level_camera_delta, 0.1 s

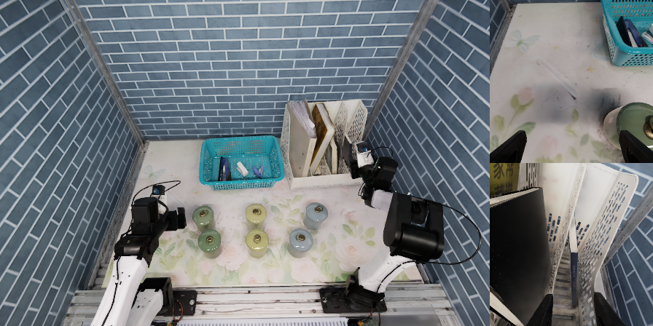R 437 720 612, -2 24 97, 94 -32 10, 41. L -281 734 381, -1 66 75, 100 -1 2, 89. Camera 883, -1 78 63, 100 2 0

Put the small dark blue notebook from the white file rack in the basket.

R501504512500500501499 L500500500500500500501
